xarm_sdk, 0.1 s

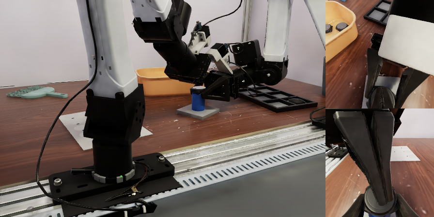R 220 2 56, -8 98 -16, 100 7 -1, 40. L 220 4 88, 36 -70 -62, -89 -46 0, 0. Camera -429 419 266, 86 -41 -32, -43 -90 0
right.set_servo_cartesian([219.8, 1.6, 56.2, -174.8, -80.6, 89.1])
right.set_gripper_position(368)
left.set_servo_cartesian([220.3, 4.4, 88.3, -179.7, -52.0, -62.9])
left.set_gripper_position(0)

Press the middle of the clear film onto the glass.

right.set_servo_cartesian([219.5, 1.4, 56.3, -174.4, -80.5, 88.7])
right.set_gripper_position(319)
left.set_servo_cartesian([219.7, 4.7, 84.5, -180.1, -50.9, -62.0])
